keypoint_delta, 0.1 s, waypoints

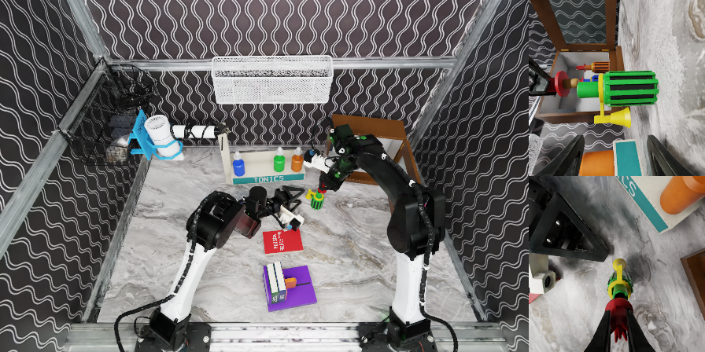R 195 755 559, -29 94 16, 55 3 83, 15. L 120 837 569, 90 10 42, -9 99 -5, 63. Camera 888, -1 78 62, 100 1 0

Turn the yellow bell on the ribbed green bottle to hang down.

R496497497509500520493498496 L490478493500498503499498501
